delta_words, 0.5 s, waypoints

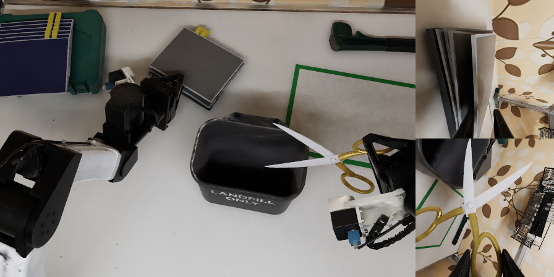R 204 606 235, -36 51 78, -36 -85 39, 35. L -95 849 485, 49 36 79, 19 -93 30, 23. Camera 908, -4 92 39, 100 4 0

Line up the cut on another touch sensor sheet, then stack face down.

R right 0 cw 1 close 35 L left 70 up 40 near 80 tipaway 18 cw 10 tipleft 40 open 6
